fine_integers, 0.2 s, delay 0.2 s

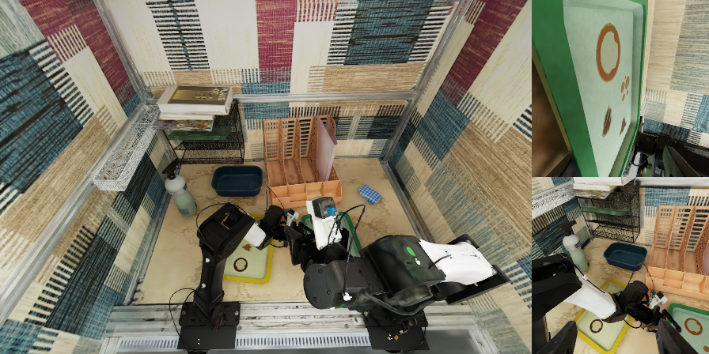R 92 26 435, 84 43 -33, 42 -90 -10, 65. L 253 -53 50, -2 -94 -34, 1 -34 94, 64. Camera -160 91 882, 66 3 -75, 1 -100 -3
9211,2595,43465,-22867,-4170,-15762,6452,25280,-5258,4966,19198,-77,-243,6448

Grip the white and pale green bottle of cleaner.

9215,2590,43466,-22866,-4170,-15771,6528,24277,-2450,4103,20239,-36,-784,6552
